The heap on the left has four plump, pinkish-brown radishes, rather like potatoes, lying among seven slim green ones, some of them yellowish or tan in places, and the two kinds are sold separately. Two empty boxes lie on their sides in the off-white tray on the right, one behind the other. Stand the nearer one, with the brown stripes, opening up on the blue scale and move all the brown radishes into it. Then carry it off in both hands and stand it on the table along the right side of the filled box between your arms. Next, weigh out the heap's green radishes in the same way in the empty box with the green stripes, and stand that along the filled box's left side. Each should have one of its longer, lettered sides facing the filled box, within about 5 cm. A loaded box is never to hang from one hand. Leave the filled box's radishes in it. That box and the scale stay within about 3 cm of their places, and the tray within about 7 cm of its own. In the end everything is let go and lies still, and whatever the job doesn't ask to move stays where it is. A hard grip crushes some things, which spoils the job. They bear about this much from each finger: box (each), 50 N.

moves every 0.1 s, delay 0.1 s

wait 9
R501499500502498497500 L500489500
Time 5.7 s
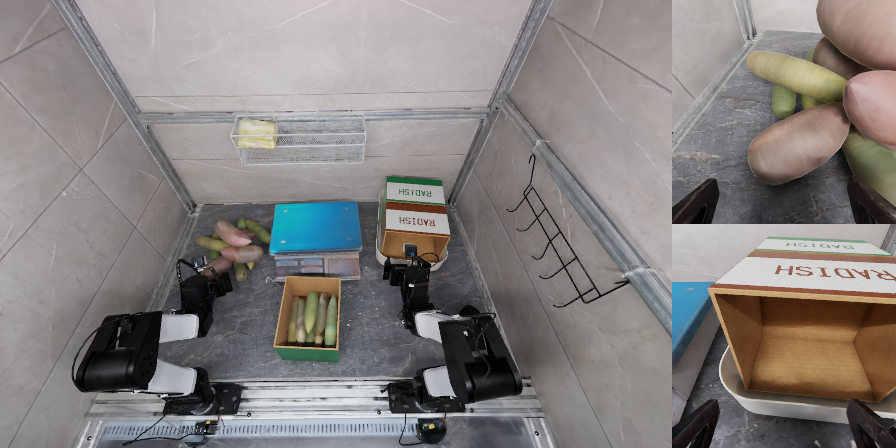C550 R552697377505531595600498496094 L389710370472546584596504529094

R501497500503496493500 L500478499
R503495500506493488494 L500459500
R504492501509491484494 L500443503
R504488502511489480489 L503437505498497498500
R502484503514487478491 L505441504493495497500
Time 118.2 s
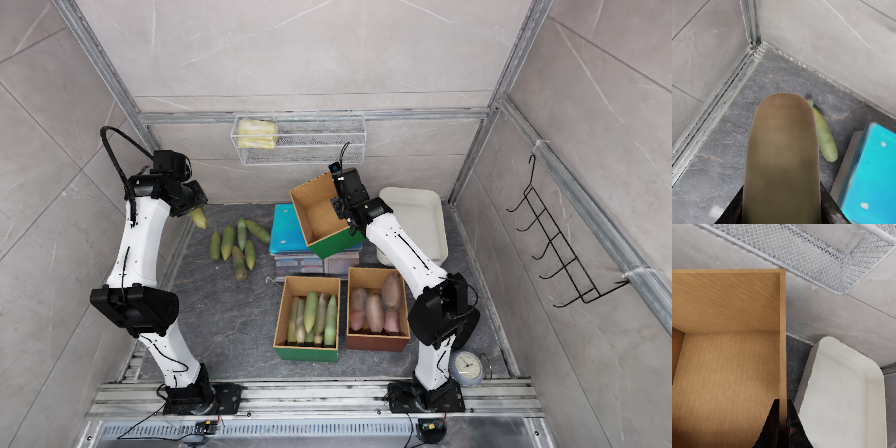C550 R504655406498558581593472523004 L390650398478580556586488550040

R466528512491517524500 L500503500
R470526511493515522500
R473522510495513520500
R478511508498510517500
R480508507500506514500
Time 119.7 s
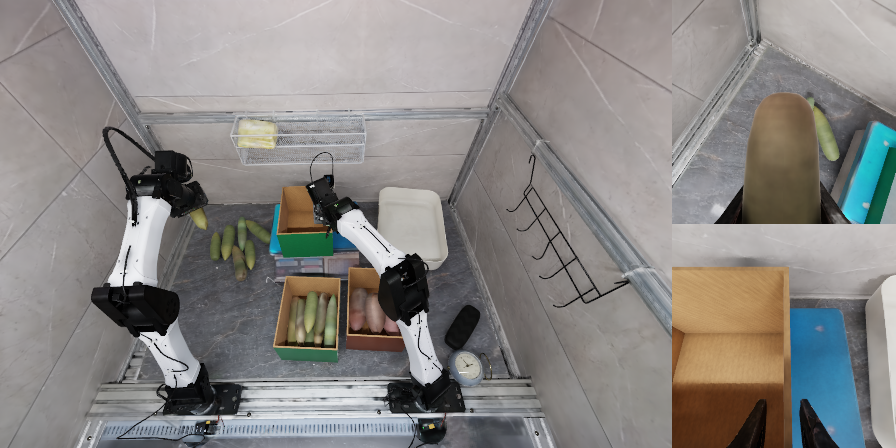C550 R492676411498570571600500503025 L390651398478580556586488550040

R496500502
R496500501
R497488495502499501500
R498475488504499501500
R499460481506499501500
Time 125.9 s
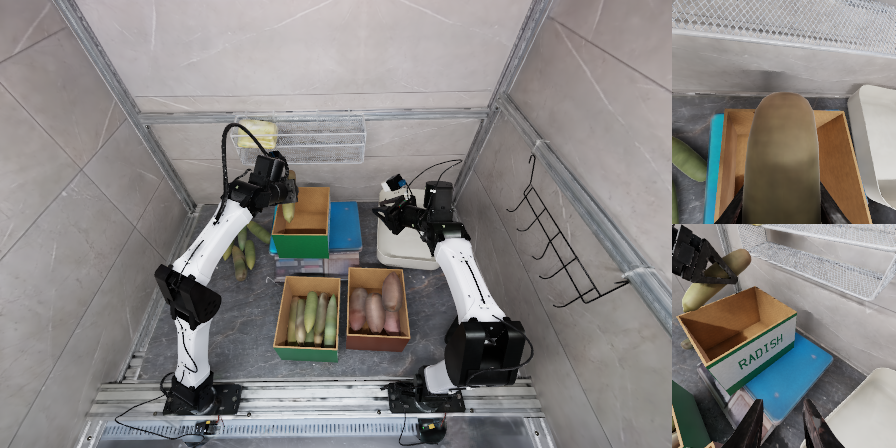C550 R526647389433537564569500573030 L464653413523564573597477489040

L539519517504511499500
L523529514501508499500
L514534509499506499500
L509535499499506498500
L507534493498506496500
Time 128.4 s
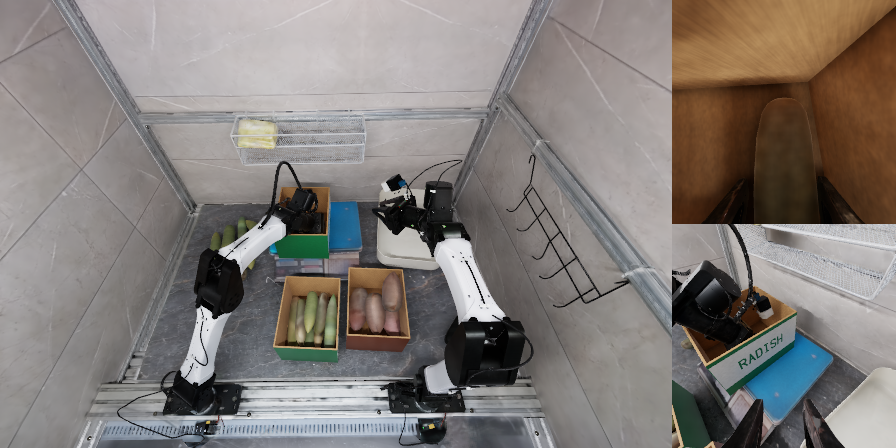C550 R526647389433537564569500573030 L480697412530580552595474484051

L499502498
L498503498
L496492497501500501500
L496480496503500500500
L495460495506500499500
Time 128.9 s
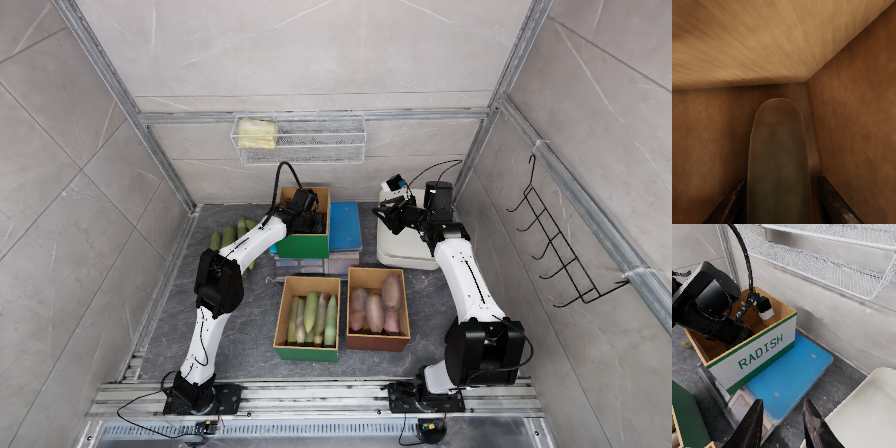C550 R526647389433537564569500573030 L480697412530579553595474484050

L493443494509499499500
L491428494512499499500
L490422493513498499500
L488419494514498499500
L486419493514498500500
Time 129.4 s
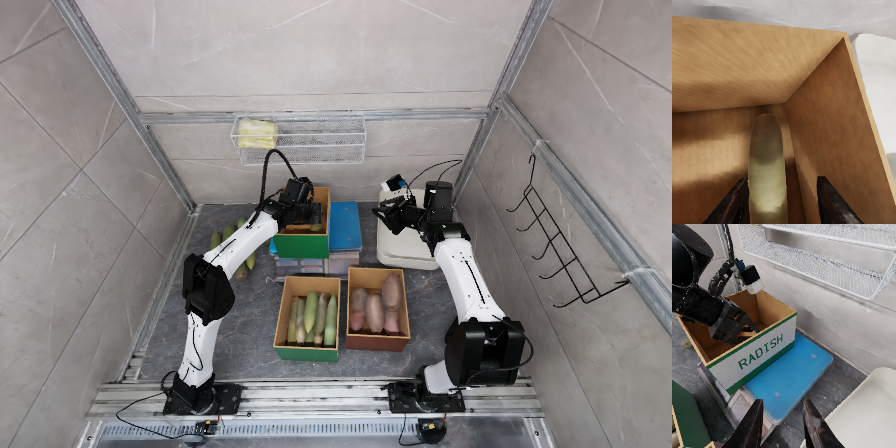C550 R526647389433537564569500573030 L479676411533572561594472482050

L471431487509497502500
L458443482505496504500
L441468475497495506511
L429488473492494507511
L422506472487493507513
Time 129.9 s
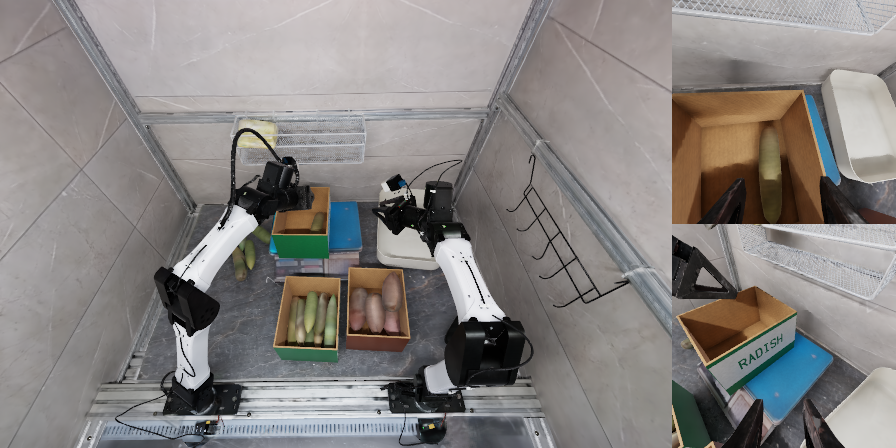C550 R526647389433537564569500573030 L467651404531565569595473483061

L425517470484494507507
L431522469483496507511
L434523467483497506507
L436528466483497506509
L438532466484497506506
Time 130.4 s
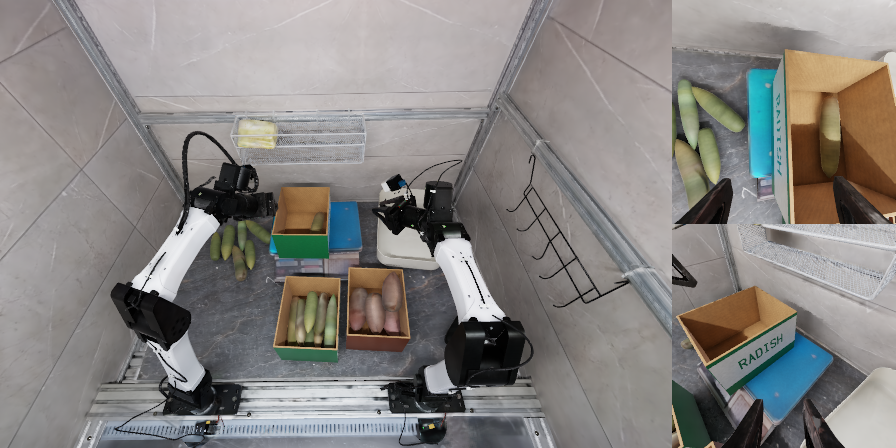C550 R526647389433537564569500573030 L440656396520578560597477498075

L445541468484497506508
L450547470484498506505
L459555475485498505500
L465559479487498505500
L474560484490499504500
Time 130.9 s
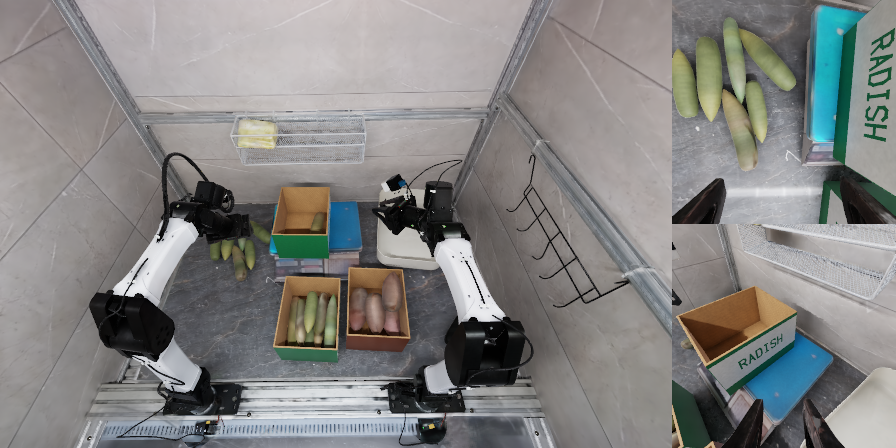C550 R526647389433537564569500573030 L419675384511590543598484510084

L479558490493499504500
L483549496496499504500
L485543500498499504500
L487534502499499504500
L487531502498499504500
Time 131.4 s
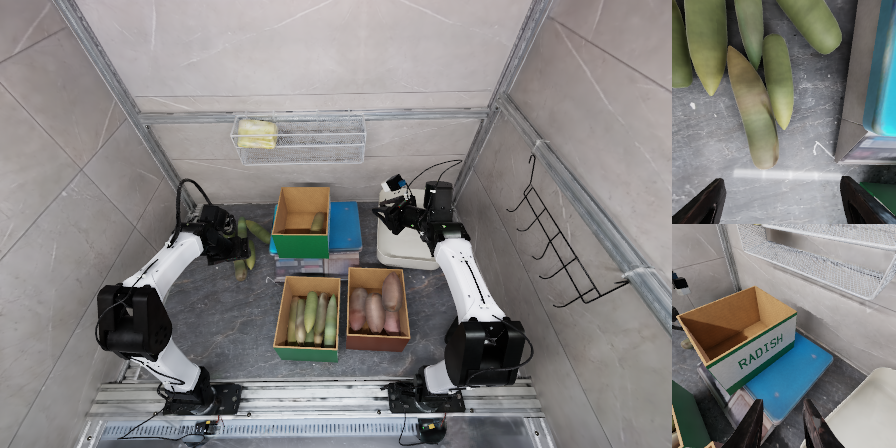C550 R526647389433537564569500573030 L414696379508594533598487513084

L489522502498499503500
L490517501497499503500
L491513499497499503500
L492512498496500503500
L492513496496500503500
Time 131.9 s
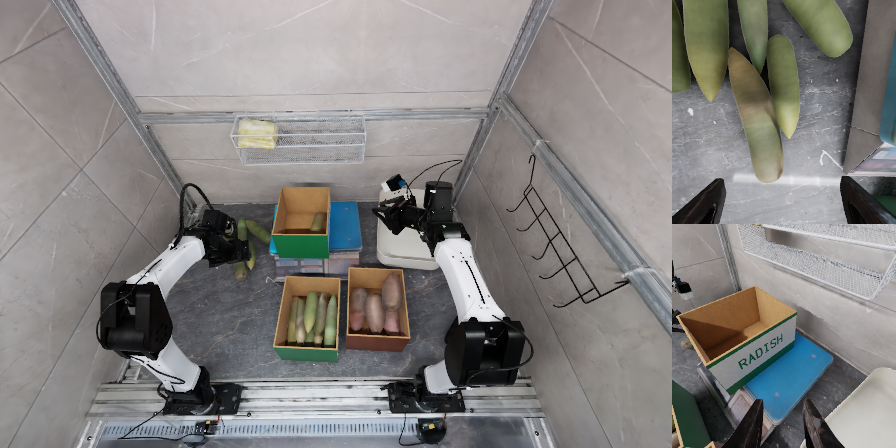C550 R526647389433537564569500573030 L413699380507593535598488514084

L492513496495500503500
L493511496496500502500
L495508497497500502500
L498503497
L500501497
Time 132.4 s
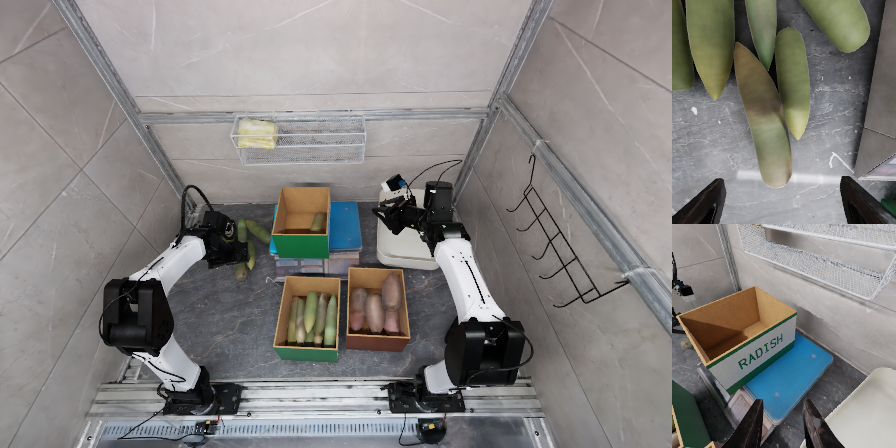C550 R526647389433537564569500573030 L411702380505595532598490514084

L500501497
L501501498
L501500498
hold
hold
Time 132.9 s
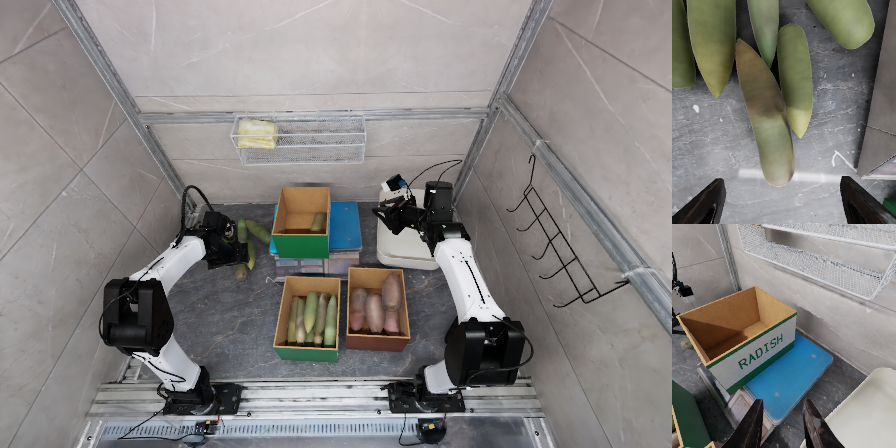C550 R526647389433537564569500573030 L411702379504595531599491514084

hold
hold
L500511496502497501494
L498523492504495502494
L497532492505493502489
L497527502509492502489
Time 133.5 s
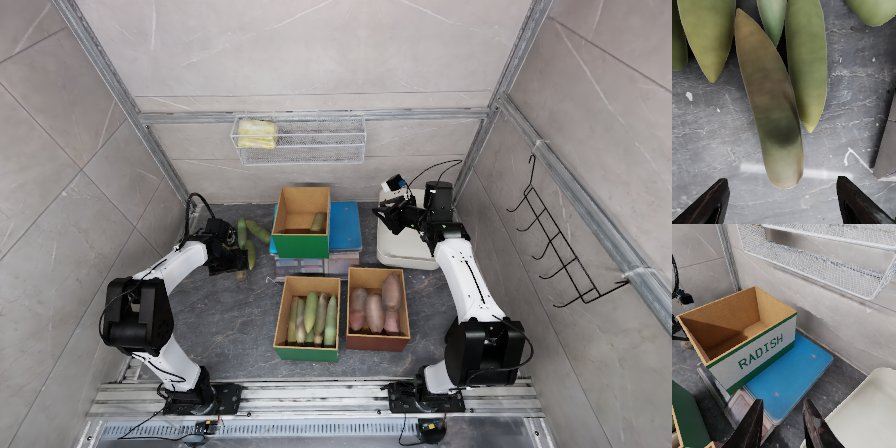C550 R526647389433537564569500573030 L410711374502596527598493516077

L499517517513494501492
L500515524513495500500
L500516525510497500500
L501521522507497500500
L501515516505498500500
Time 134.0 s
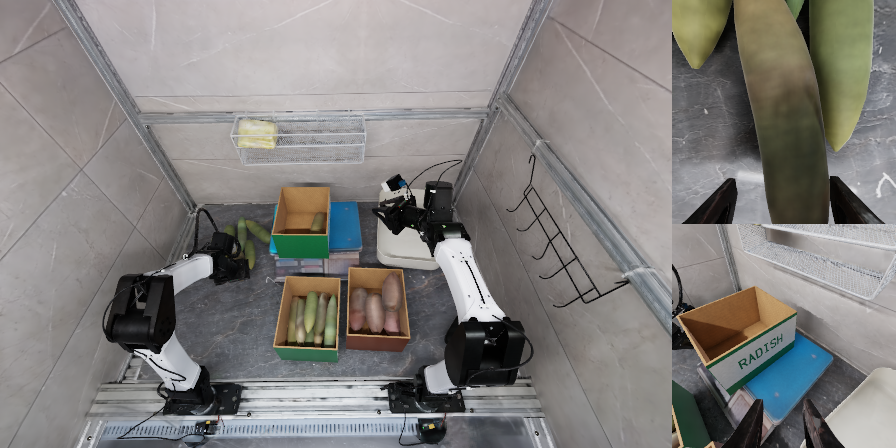C550 R526647389433537564569500573030 L409723376499595532598494520068

L501506512505498499500
L501497510505498499500
L501496509504498499500
L501497506503498499500
L501497506503498499500
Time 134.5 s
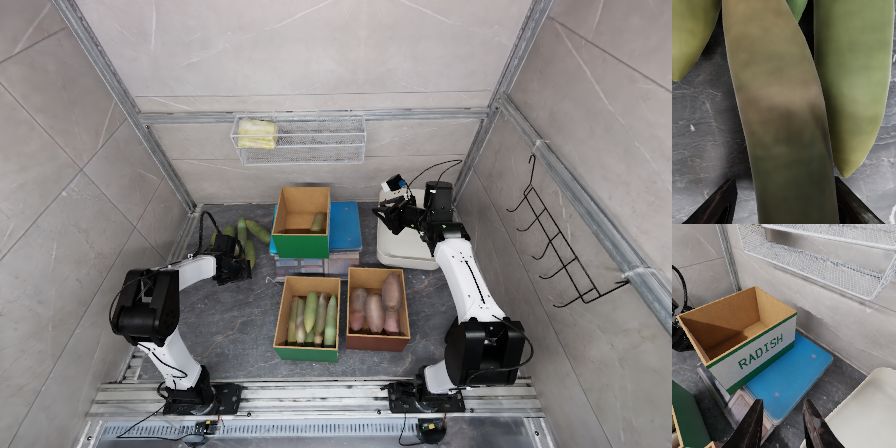C550 R526647389433537564569500573030 L409725377499594534598494521068

L501498505
L501498503
L501499502
hold
hold
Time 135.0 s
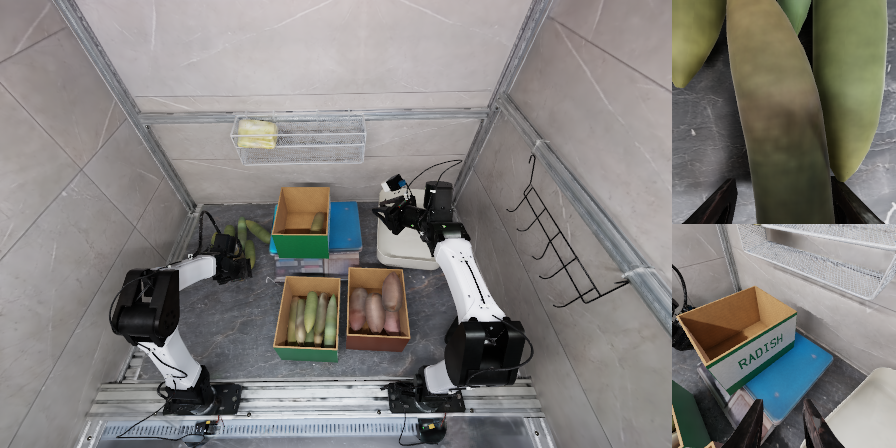C550 R526647389433537564569500573030 L409724378499593536597493522068

L500499501500500500460
L500499501500500500460
L500499501500501501460
L499499500500500501460
L499499500500500501460
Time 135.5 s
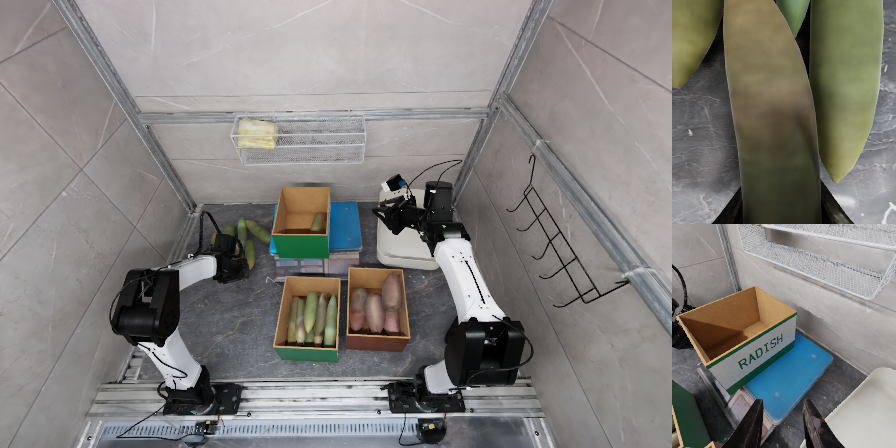C550 R526647389433537564569500573030 L409724378499593536597492522042

L499500500500500501460
L499487499501501501490
L499474497502502501490
L499453496504504501490
L500433497507506501490
L500417508513509501490
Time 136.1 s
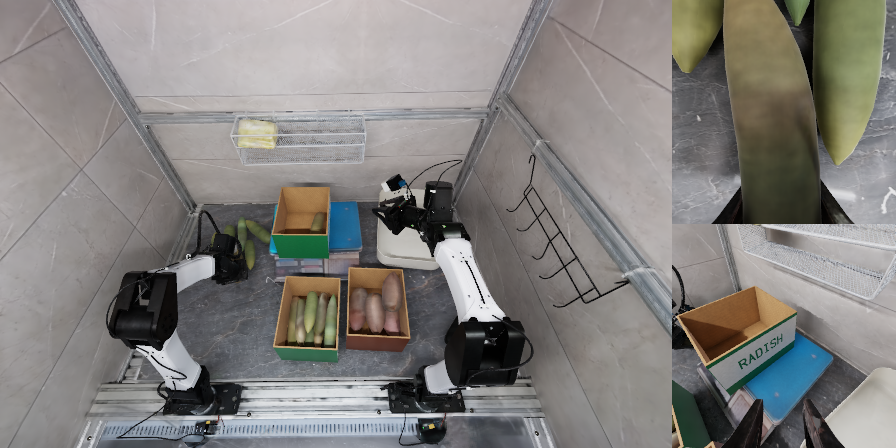C550 R526647389433537564569500573030 L409721376498594534597494522042

L501412515516511502490
L501417516516513502490
L501422515514514502490
L501423514514515502490
L500420515515515501490
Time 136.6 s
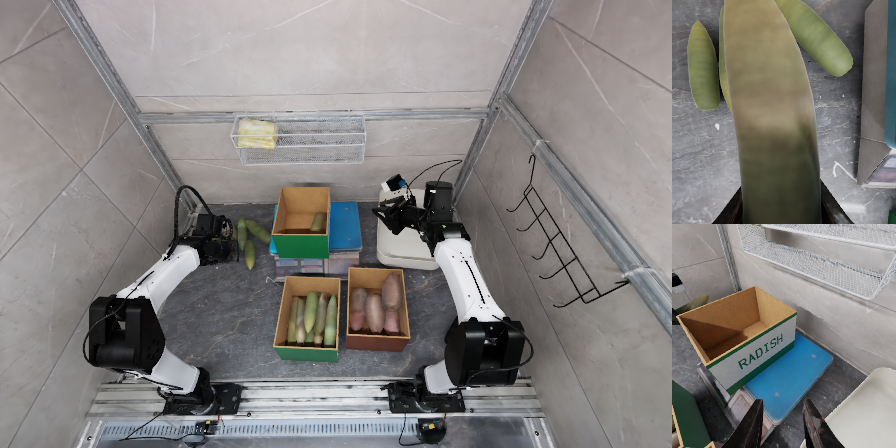C550 R526647389433537564569500573030 L409693381500587549599495509042

L501417515517515501490
L502414514517516501490
L503416513518516501490
L503418512517515501490
L504433509514513500490
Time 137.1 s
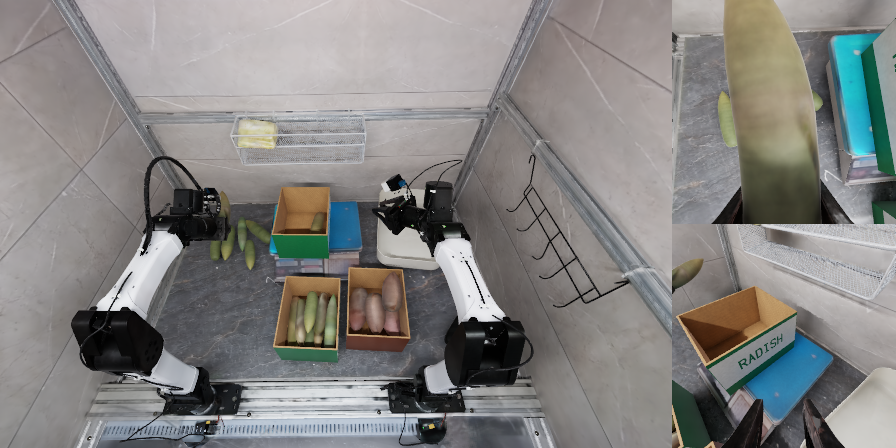C550 R526647389433537564569500573030 L408667388505579561600498495042

L504446507512512500490
L505468505508509500490
L504484503504507499490
L504490503503506499490
L504488504504505498490
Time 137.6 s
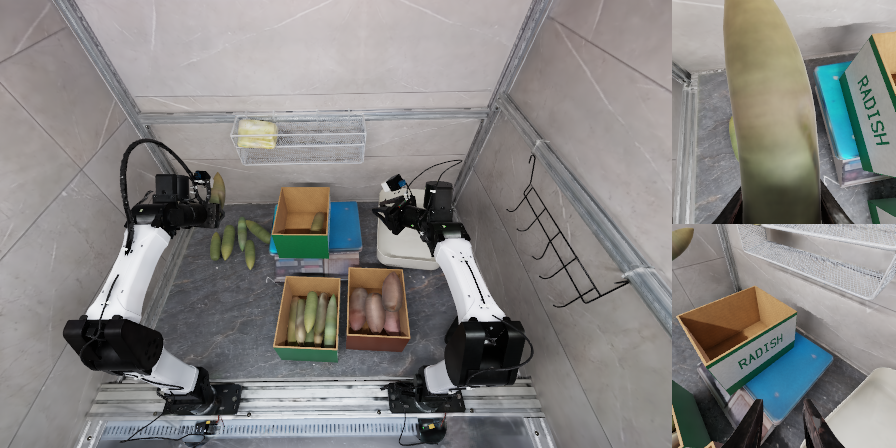C550 R526647389433537564569500573030 L408654389509574567599500487042

L503484506506504498490
L503481506507504498490
L502483506507503499490
L502488505506502499490
L502492504504501499490
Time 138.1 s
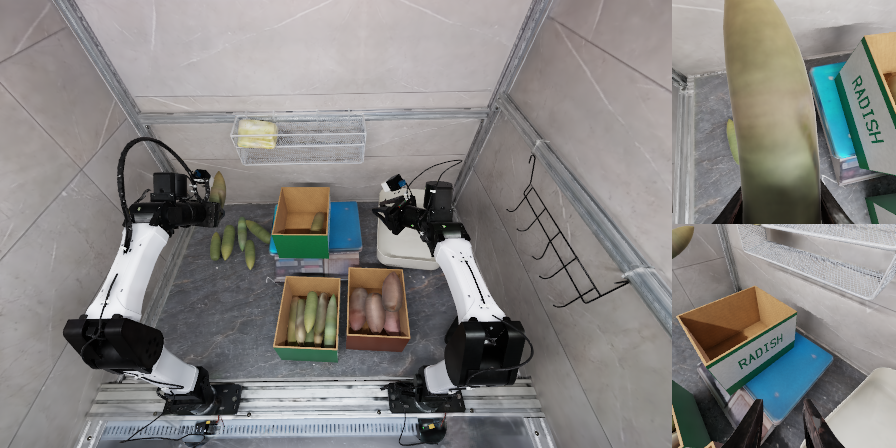C550 R526647389433537564569500573030 L408652390512573568599499483042

L501494502503501500490
L500496501
L499497500
L499498499
L499498499
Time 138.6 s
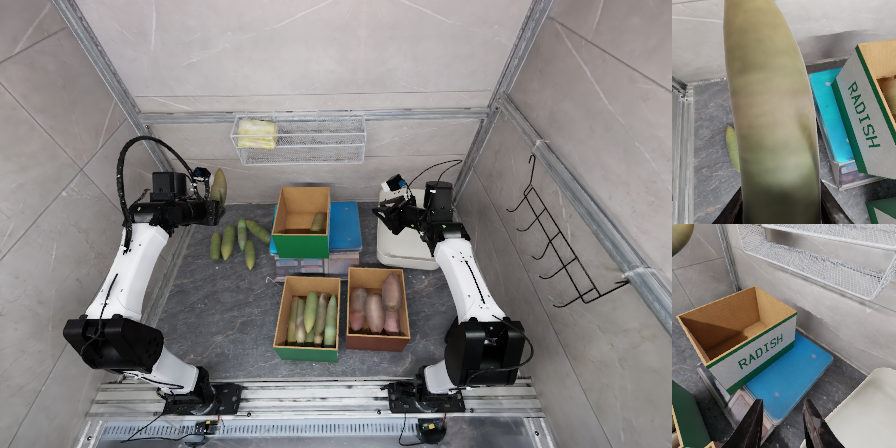C550 R526647389433537564569500573030 L409651391513571569598499482042

L500499498
L500499498
hold
hold
hold
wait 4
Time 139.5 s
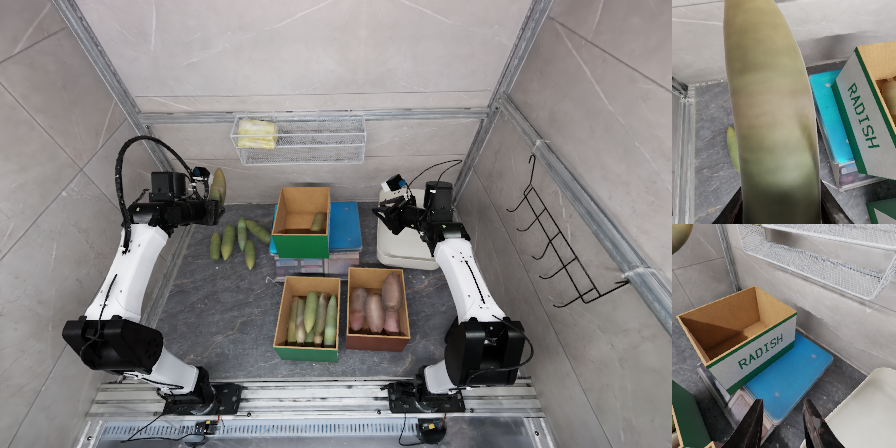C550 R526647389433537564569500573030 L409650391513571570598499482042

L500502500
L500503500
L511504500498499498490
L523505501497499497490
L538506502495498495490
L553508502493499493490
L562510504491497492490
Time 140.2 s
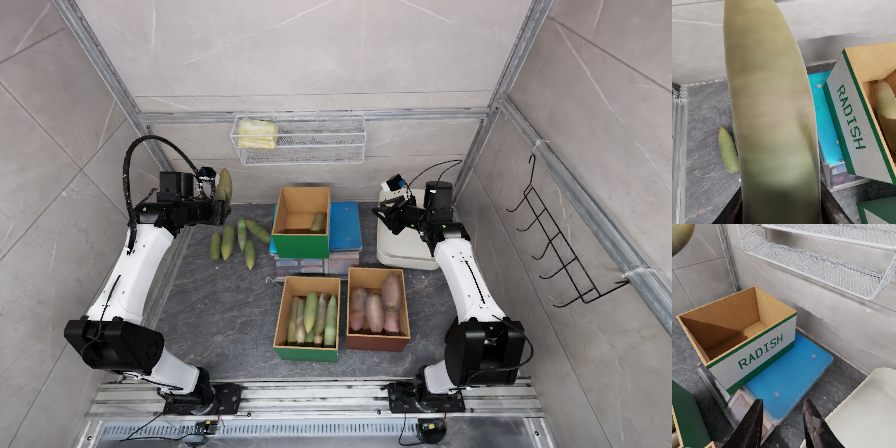C550 R526647389433537564569500573030 L416650390515571569598497481042

L565515507489495491490
L567520507488494491490
L567522506487493491490
L565521506487492492490
L563519507489492493490
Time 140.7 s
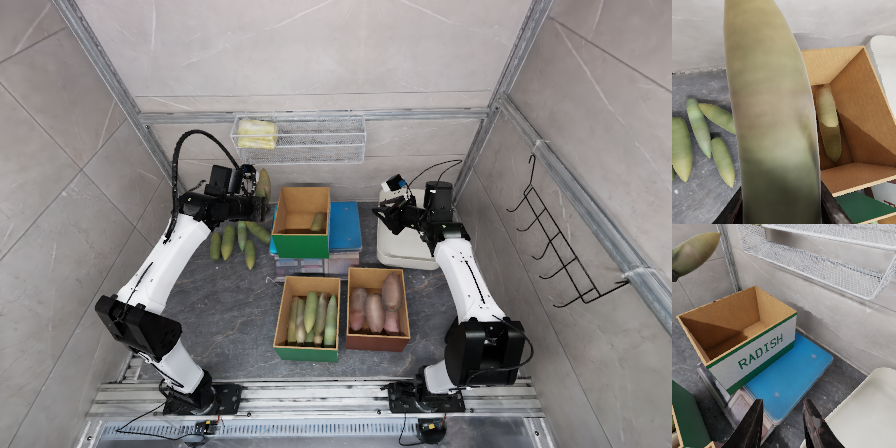C550 R526647389433537564569500573030 L448651392526574562596483480042

L553523514494491496490
L542528519499490500490
L524530526505488504490
L513526533511488506490
L505527534512488507490
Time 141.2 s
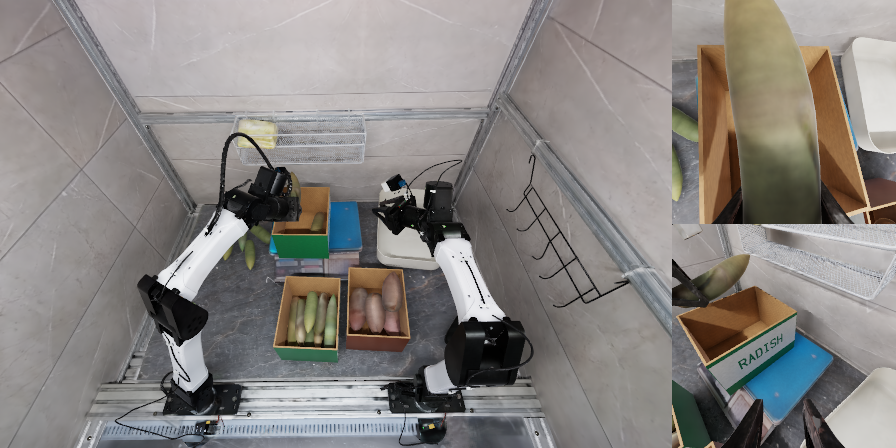C550 R526647389433537564569500573030 L465657396525574562597480485042

L502530533510489509490
L501532523502490509490
L501534511494493508490
L500535501488494508490
L498532494485495507490
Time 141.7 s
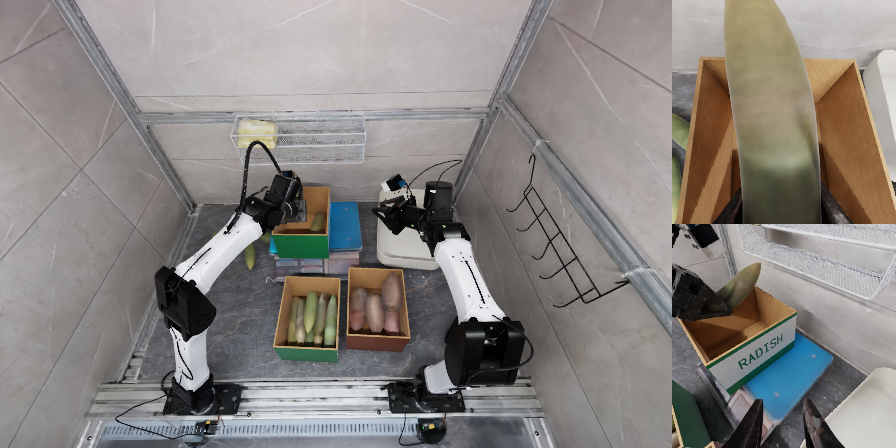C550 R526647389433537564569500573030 L466665403514572568599488492042

L496533490483495508490
L495537486481495509490
L495542484479496509490
L495545482477496509490
L496541482478499506490
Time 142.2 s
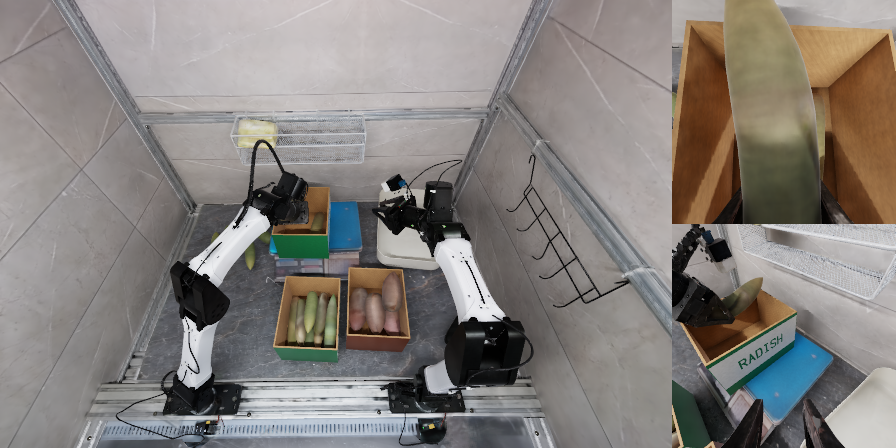C550 R526647389433537564569500573030 L466671402508581558600492497042

L497535484479502502490
L497528485481505498490
L498521489484507495490
L496519493486507496490
L498519495488507497490
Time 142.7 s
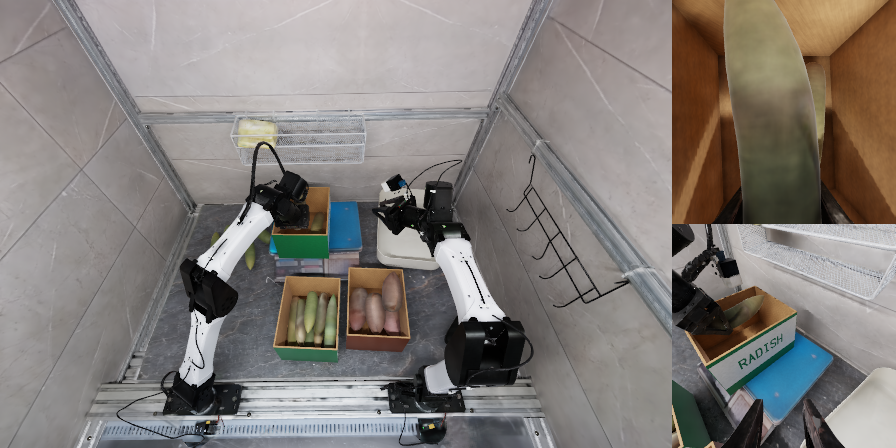C550 R526647389433537564569500573030 L466675399516589543599486494042

L500519494490506499490
L501521493491504501490
L500521493491503502490
L499521494492501503490
L498520495493501504490
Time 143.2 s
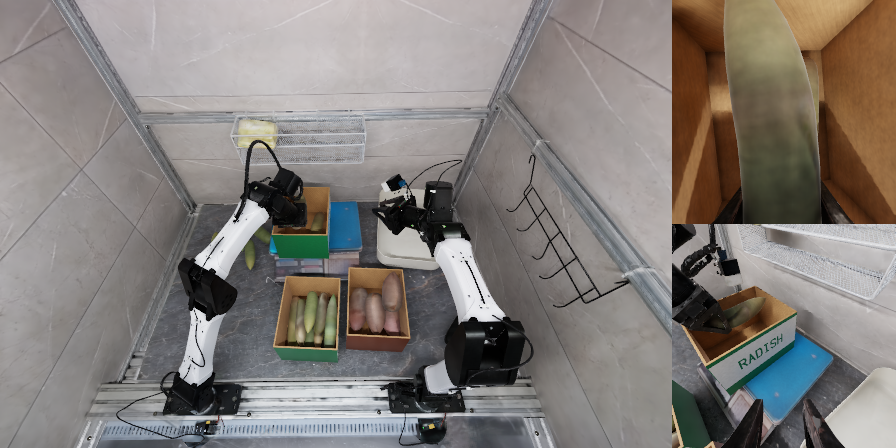C550 R526647389433537564569500573030 L467675398521590539598481490042

L497518496494500503490
L497512497496500502490
L498504499
hold
hold
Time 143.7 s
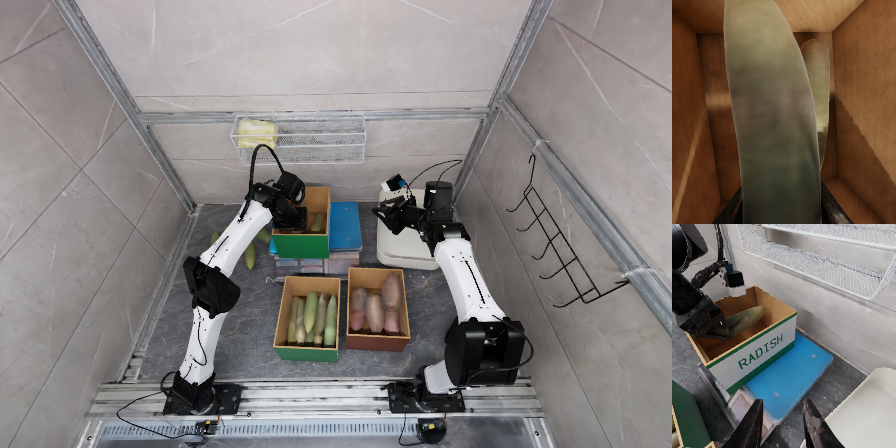C550 R526647389433537564569500573030 L467680397519592534598483490042

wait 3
L500506501498499499490
L501512502496499497490
L501519503494498497490
L501525503493497498490
L500527503494496500490
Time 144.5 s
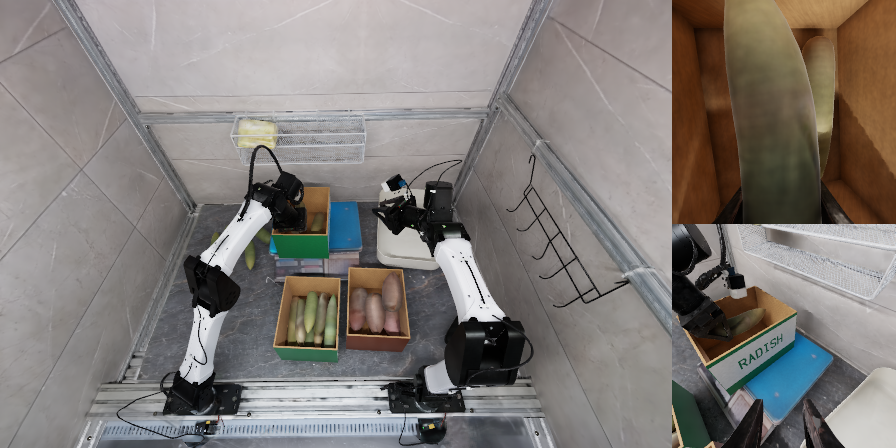C550 R526647389433537564569500573030 L466683398520593531598482492042

L500526502495495502490
L500523502496495503490
L499521503498494504490
L499516503499495504490
L499509502500496503490
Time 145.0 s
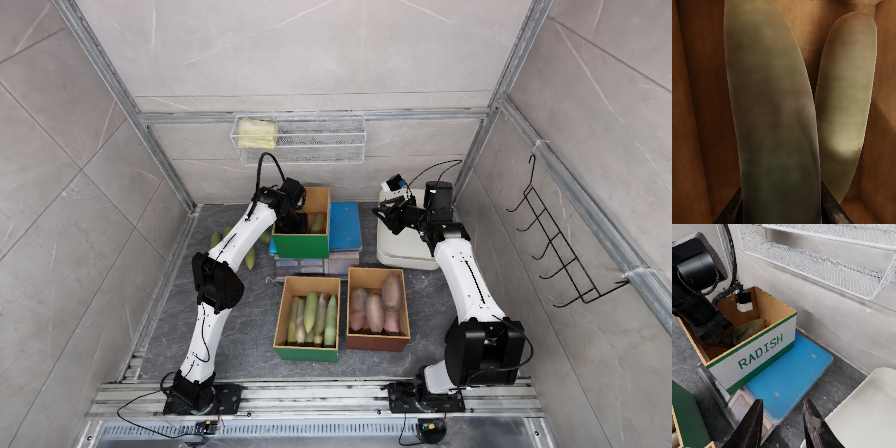C550 R526647389433537564569500573030 L465692398516595525599484496042

L500505502501497502490
L500504501501497502490
L500504501500497502490
L500503500500497502490
L499503500
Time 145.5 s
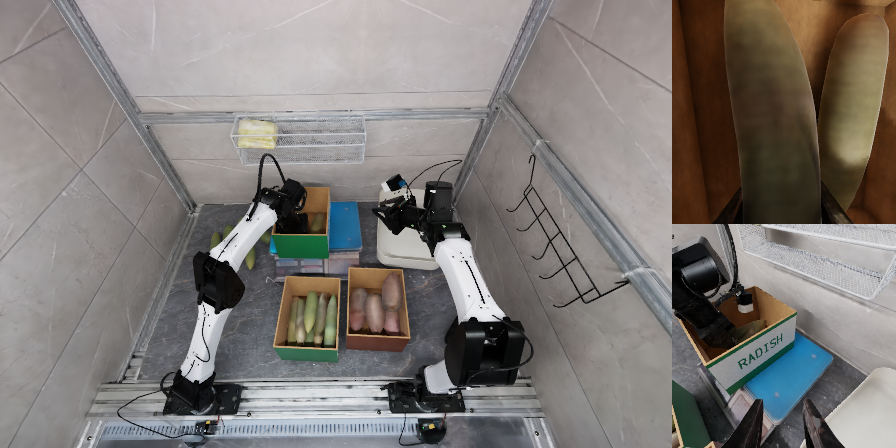C550 R526647389433537564569500573030 L465692399515595526599485498042

hold
hold
hold
hold
hold
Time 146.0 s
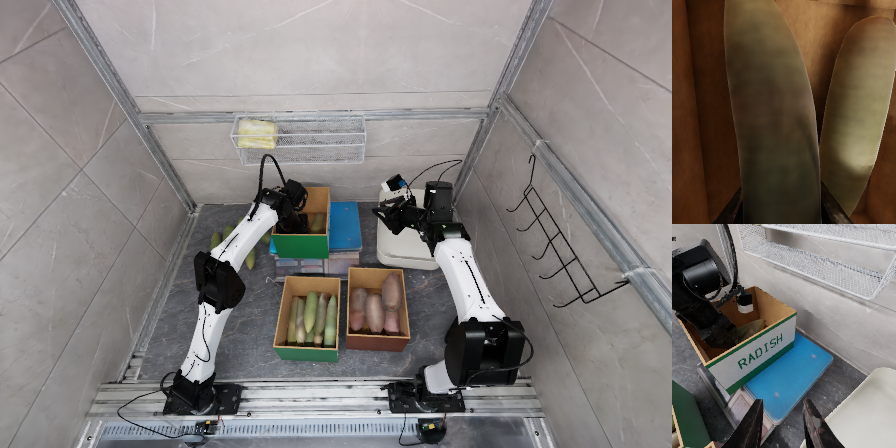C550 R526647389433537564569500573030 L465693399514595526599486500042

L500500500500501500514
L500500500500501500511
L500500500500501500510
hold
hold
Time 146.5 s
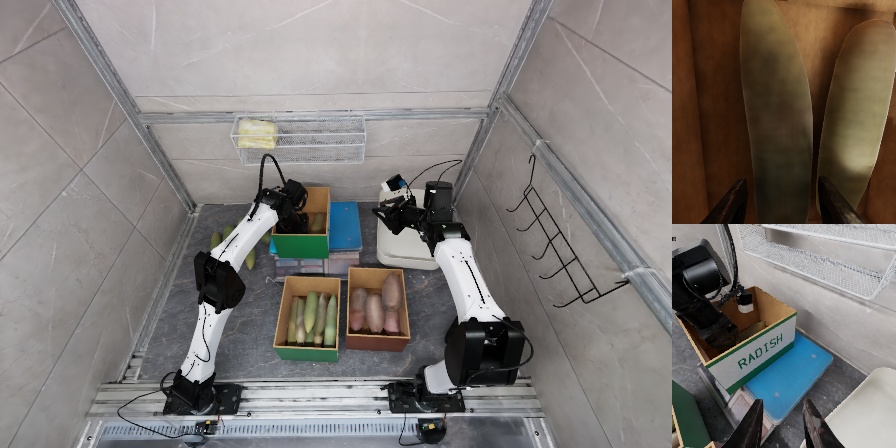C550 R526647389433537564569500573030 L465693399513595527599486500052

hold
L501491501503501499500
L502482503506502498500
L503469506511503497500
L503457507515503496500
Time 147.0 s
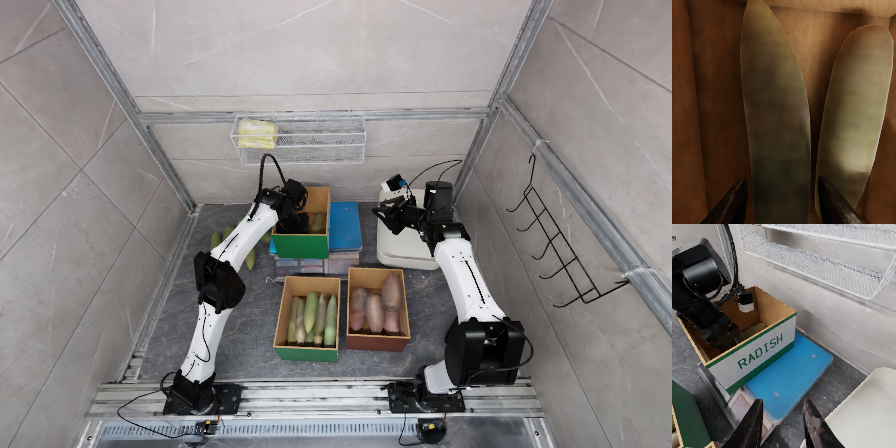C550 R526647389433537564569500573030 L465693400514595529599486500052

L501442506518503495500
L500432506521503493500
L498423504523502493500
L496420501524501493500
L485422499523499494500
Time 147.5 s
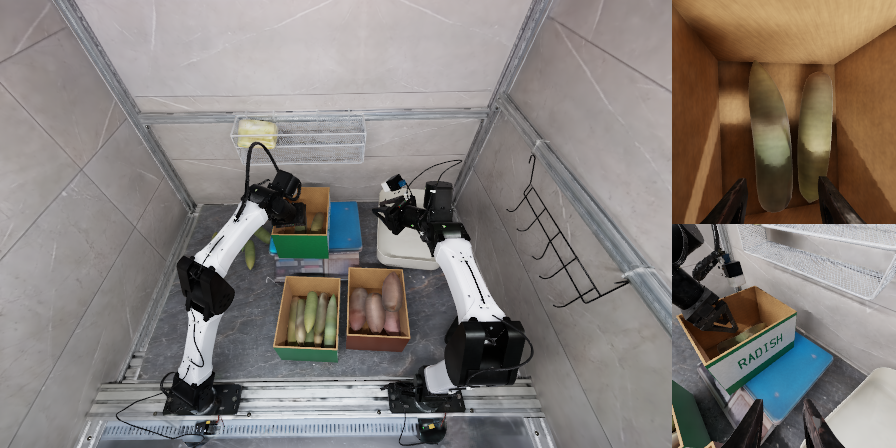C550 R526647389433537564569500573030 L464672403520585548598480494052

L475426497521497495500
L457450494514494499505
L442472493508492502505
L430495491501489505507
L428506491498489506505
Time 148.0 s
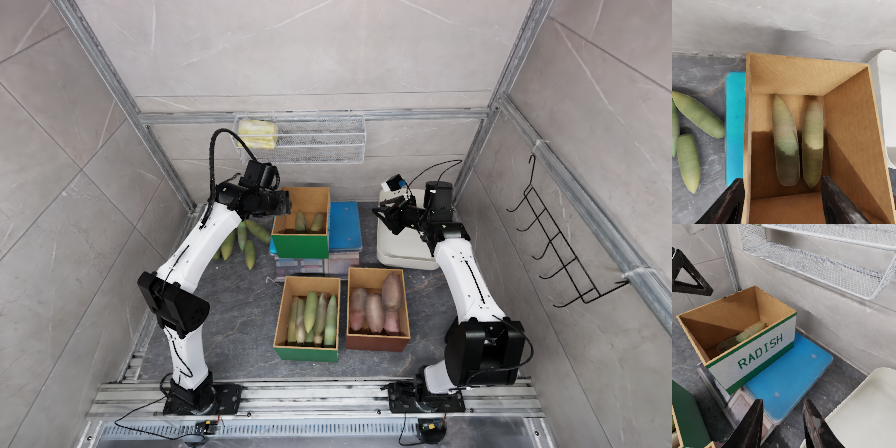C550 R526647389433537564569500573030 L452657400518578561598480498057

L435515490497490506506
L440521488497492506500
L449530490498493506500
L456536492499493505500
L467543496500494505500
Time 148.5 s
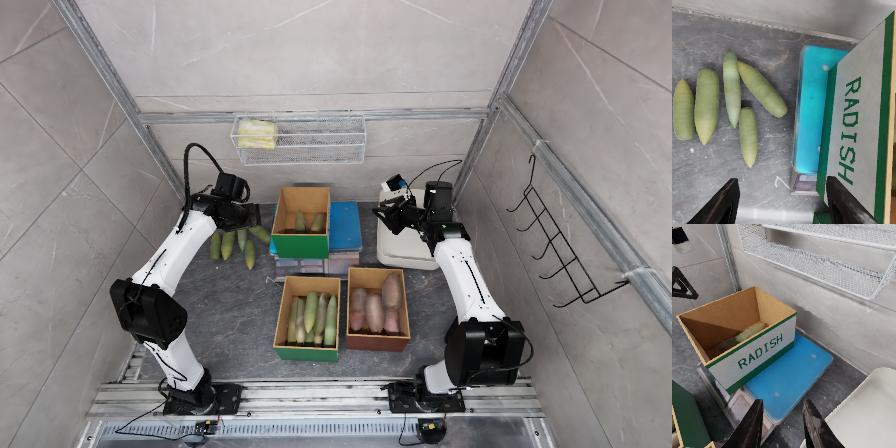C550 R526647389433537564569500573030 L425673394500586552598490515064

L474547499502494504500
L482547503504495504500
L486545505505495503500
L489535508506496503500
L491532510506496502500
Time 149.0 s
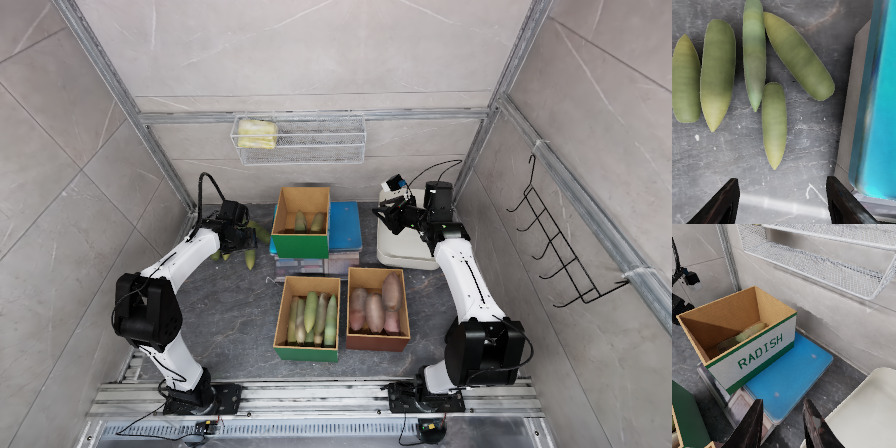C550 R526647389433537564569500573030 L418695390493589546598497521064

L492528509505496502500
L493527507503496501500
L494518505502497501500
L495509504502497500500
L496504503502498500500
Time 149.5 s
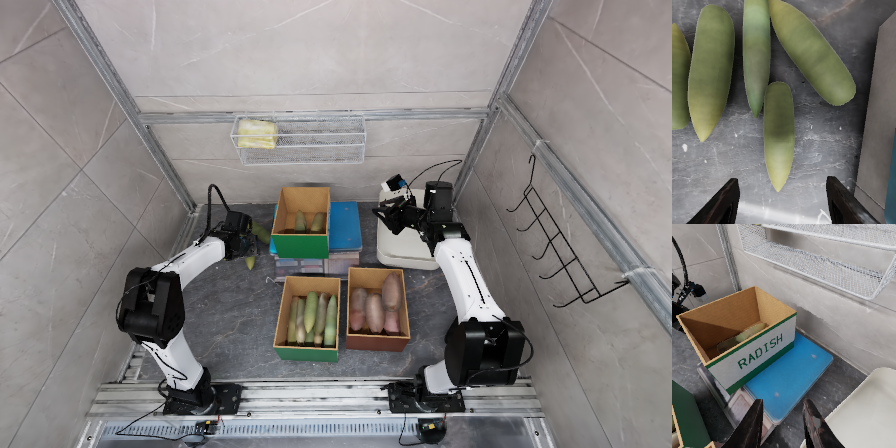C550 R526647389433537564569500573030 L417704392490587549597499523064

L496504501
L496505500
L496506499
L496505498
L497504499
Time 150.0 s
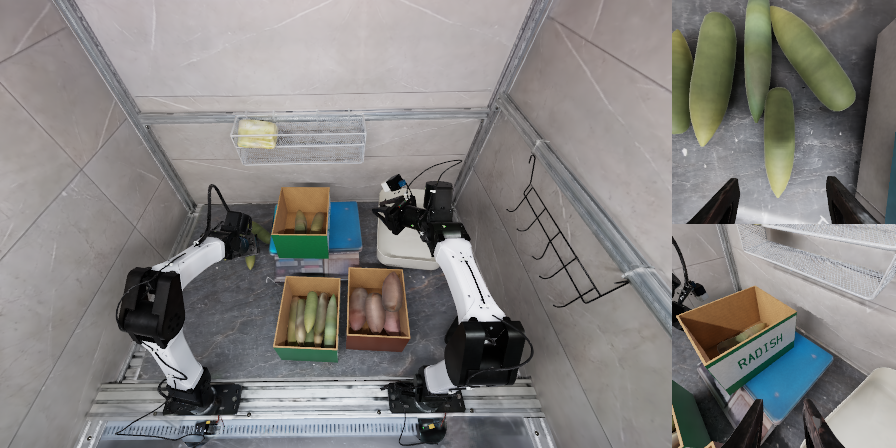C550 R526647389433537564569500573030 L416705393489586550597499524064

L499503499
hold
hold
hold
hold
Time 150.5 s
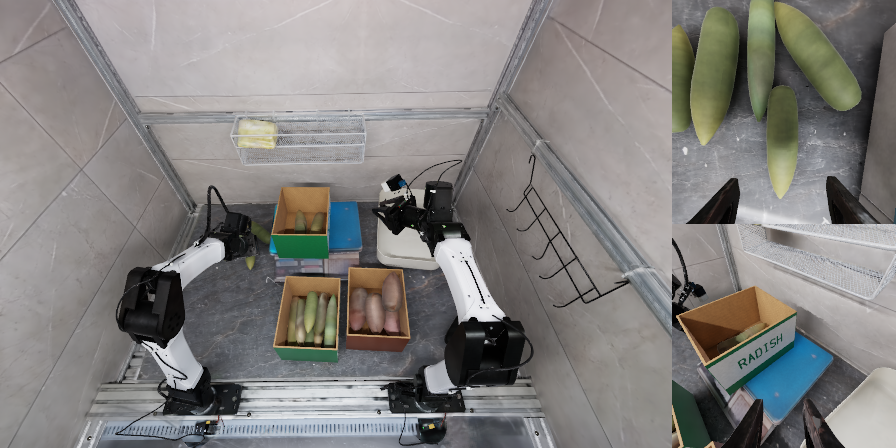C550 R526647389433537564569500573030 L415705393489586549597499524064

L498510505
L496521511
L494531515
L494534517
L496530517
L499524519503503499500
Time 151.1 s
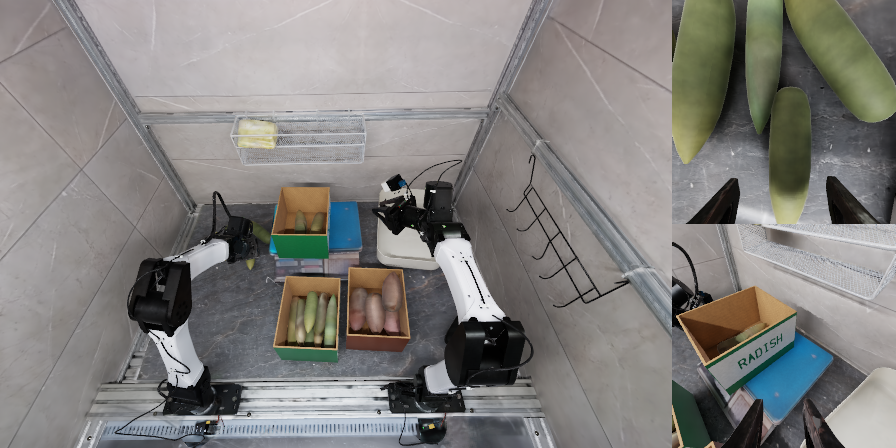C550 R526647389433537564569500573030 L413718396487587547596500527064

L501520517503504499500
L502518516503504499500
L503511512502504499500
L504503509502504499500
L504497507502504499500
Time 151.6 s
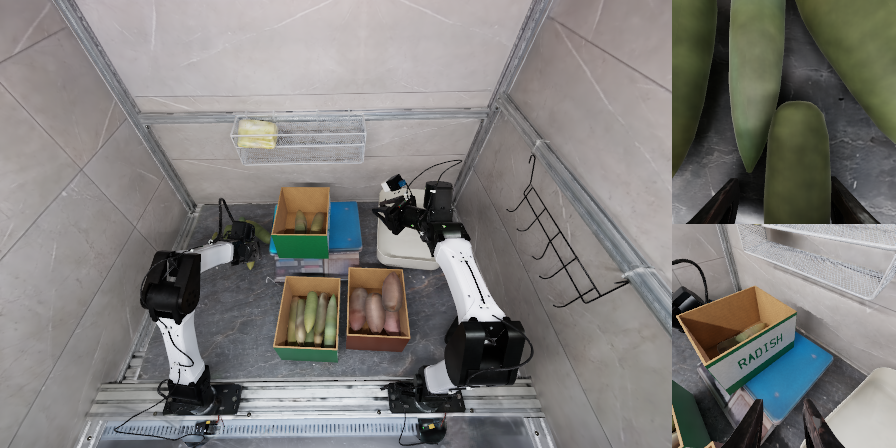C550 R526647389433537564569500573030 L411726400487587548596500527064

L504496505502503499500
L504497504501503498500
L504497503501503498500
L503498503500503499500
L503498502
